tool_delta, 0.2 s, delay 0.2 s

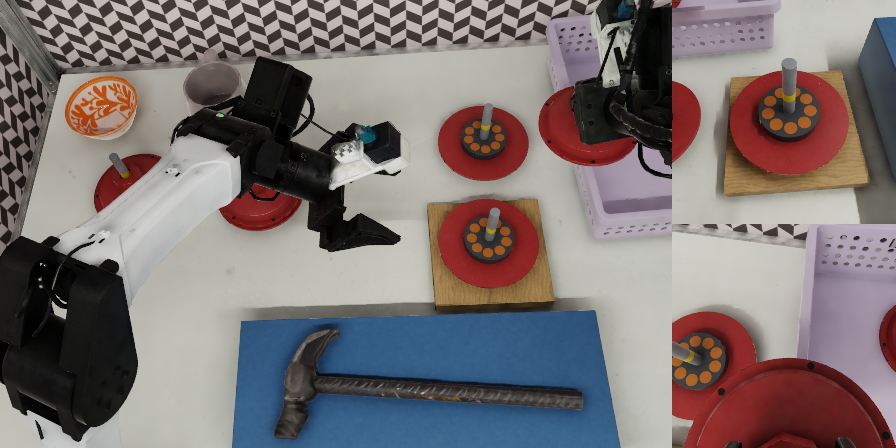R 243 667 502, -11 73 68, 99 -1 17, 38. L -5 700 395, 81 59 -5, -5 -1 -100, 91. Camera 847, -8 88 47, 100 10 0

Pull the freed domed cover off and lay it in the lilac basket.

R525548520495503508462 L500500500500500500501
